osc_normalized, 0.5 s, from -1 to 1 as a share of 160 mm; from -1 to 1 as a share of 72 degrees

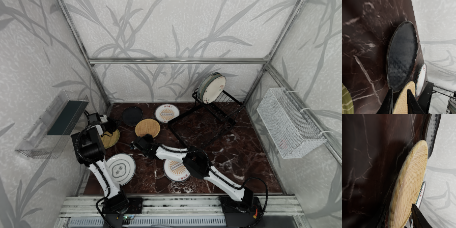R 397 213 27, 84 16 -52, 50 13 86, 35. L 495 418 72, 73 -42 -54, 41 -37 83, 19. Camera -115 58 897, 64 0 -77, -1 -100 0

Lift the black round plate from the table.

[-0.029, -0.013, -0.004, -0.001, 0.000, 0.000, 1.00, 0.000, 0.000, 0.000, 0.000, 0.000, 0.000, 0.61]
